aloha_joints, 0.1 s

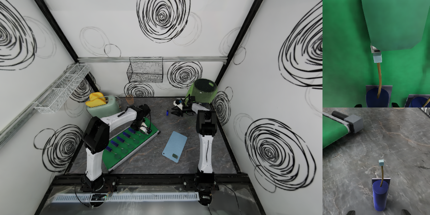R joints -3 141 108 -38 -66 -69, 514 -174 76, 17 91 -38, 98 -19 -2, 45. L joints -33 121 94 -63 -15 86, 360 115 61, 14 22 -97, -87 50 -1, 30. Camera -55 -71 801, 64 0 -77, 0 -100 0
[-0.585, 2.117, 1.642, -1.101, -0.254, 1.496, 0.33, -0.053, 2.460, 1.879, -0.671, -1.150, -1.205, 0.48]

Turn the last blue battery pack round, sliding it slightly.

[-0.581, 2.103, 1.744, -1.220, -0.247, 1.497, 0.33, -0.023, 2.495, 1.906, -0.624, -1.137, -1.165, 0.50]
